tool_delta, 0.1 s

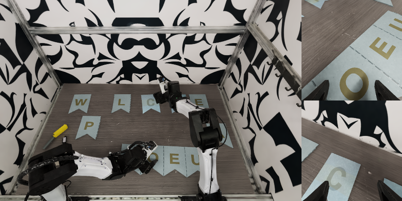R 67 782 698, -39 54 75, 88 -2 47, 77. L 8 841 327, 60 62 51, 63 2 -77, 76. Camera 882, 1 78 63, 100 -1 0

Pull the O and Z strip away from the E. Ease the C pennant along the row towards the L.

R472460547505491500501 L500500500500500500501
